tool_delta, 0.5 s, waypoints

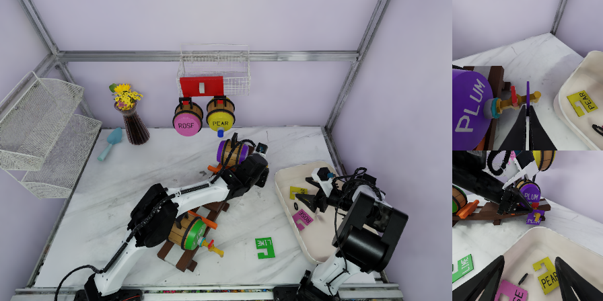R 273 752 451, -75 35 56, 60 1 80, 74. L 128 772 552, 41 56 72, 88 -2 -48, 4. Camera 884, 0 77 64, 100 0 0

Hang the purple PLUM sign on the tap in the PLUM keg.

R500500500500500500501 L491499480501499501496
